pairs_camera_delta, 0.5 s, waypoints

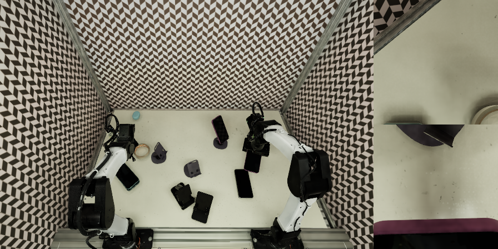R 341 138 931, 17 51 85, 93 20 -31, 71. L -327 111 901, -49 8 87, 71 -54 45, 93. Camera 905, 0 -63 -78

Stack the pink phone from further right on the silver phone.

R: position x=-54 y=+89 z=-34 rotation rx=-13.0 ry=-17.1 rz=-8.2 grip=-15 | L: position x=+0 y=+0 z=+0 grip=+1
